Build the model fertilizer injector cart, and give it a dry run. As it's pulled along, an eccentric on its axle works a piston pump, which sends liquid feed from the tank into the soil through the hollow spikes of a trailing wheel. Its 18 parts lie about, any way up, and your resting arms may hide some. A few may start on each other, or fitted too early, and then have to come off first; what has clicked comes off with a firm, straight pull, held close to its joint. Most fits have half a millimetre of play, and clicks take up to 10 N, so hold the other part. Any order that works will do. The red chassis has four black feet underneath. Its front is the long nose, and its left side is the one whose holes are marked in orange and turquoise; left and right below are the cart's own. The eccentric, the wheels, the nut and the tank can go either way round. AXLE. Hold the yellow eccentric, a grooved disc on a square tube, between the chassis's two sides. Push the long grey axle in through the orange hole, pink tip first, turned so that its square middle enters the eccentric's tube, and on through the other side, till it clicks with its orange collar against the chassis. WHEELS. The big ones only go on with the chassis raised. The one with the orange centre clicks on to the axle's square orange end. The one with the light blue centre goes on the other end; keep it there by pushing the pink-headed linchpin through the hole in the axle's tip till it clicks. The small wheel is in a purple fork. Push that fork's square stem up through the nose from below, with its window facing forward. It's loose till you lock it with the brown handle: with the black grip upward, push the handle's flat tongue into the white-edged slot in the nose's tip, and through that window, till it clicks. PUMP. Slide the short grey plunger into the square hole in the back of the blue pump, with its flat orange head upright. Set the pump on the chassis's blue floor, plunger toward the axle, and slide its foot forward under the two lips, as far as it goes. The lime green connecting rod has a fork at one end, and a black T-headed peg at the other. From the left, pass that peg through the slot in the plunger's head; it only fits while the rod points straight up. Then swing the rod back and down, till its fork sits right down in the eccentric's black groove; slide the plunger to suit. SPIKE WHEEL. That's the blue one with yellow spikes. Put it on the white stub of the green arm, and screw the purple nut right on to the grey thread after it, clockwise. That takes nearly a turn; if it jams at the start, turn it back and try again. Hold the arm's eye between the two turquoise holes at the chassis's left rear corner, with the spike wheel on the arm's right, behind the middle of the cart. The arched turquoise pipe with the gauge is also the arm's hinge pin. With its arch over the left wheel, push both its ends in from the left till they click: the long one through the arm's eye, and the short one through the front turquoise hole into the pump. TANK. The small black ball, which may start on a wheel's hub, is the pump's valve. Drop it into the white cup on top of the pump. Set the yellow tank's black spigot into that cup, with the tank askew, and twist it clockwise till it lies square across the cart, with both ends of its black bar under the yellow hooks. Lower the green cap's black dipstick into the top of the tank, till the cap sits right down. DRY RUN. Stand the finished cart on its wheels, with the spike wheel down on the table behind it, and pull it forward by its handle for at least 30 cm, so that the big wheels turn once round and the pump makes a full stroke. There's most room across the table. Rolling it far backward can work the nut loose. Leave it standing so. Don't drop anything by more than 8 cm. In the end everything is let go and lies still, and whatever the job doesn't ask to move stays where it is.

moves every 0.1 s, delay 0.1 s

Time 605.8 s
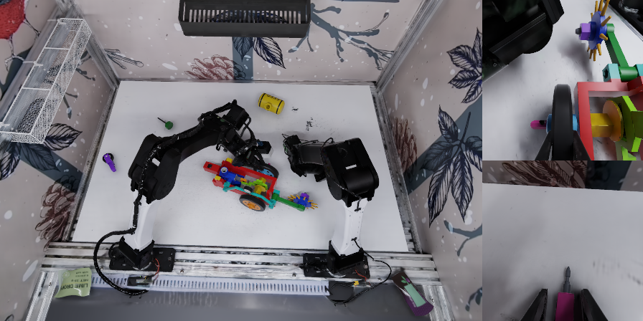C563 R583726355585549518518505402032 L514710347572561467460497408016

hold
hold
R499501500500500500467
R499501500500500500467
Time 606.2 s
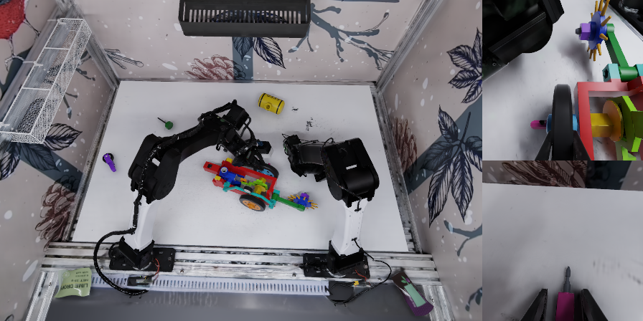C563 R583726355585549518518506402014 L514710347572561467460497408016

R500501500500500500487
R500501500500500500487
R500501500500500500487
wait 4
R500496500
R500490500
R497483499499497503490
R494476499497495506490
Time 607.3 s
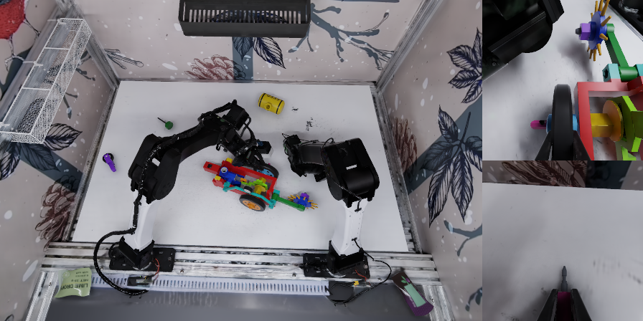C563 R582726355584551518518506402014 L514710347572561467460497408016

R490474498496491509490
R487476498494487511490
R485483496491484513490
R482487497491483514490
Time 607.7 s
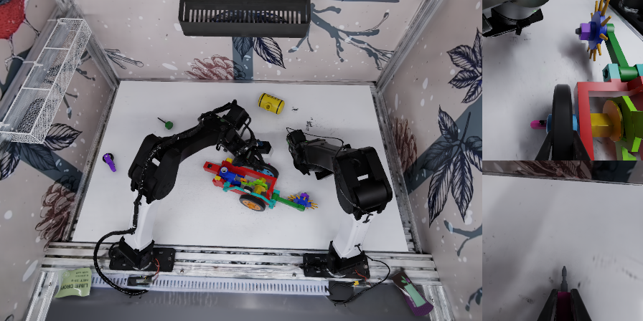C563 R579720355574563524525508403014 L514710347572561467460497408016

R480489499491482515490
R480489498492482515490
R481489498492482515490
R481489498492482515490
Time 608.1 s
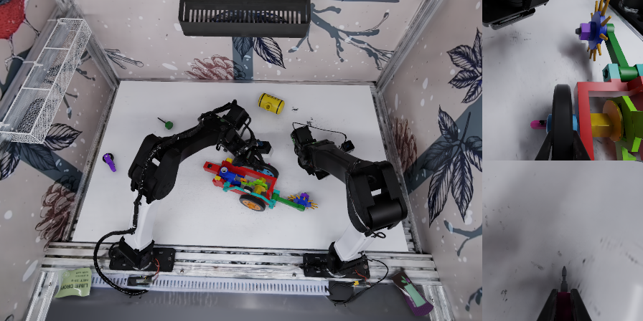C563 R572717354555577531539508408014 L514710347572561467460497408016

R482489497492482515490
R482490496492482516490
R481489495492481516490
R481489494492481516490
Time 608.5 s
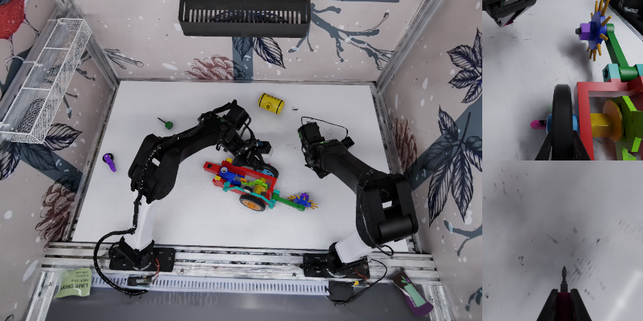C563 R566715354534588533551512415014 L514710347572561467460497408016

R480488495493481516490
R480486496493481516490
R479483498494481517490
R478481499495481518490
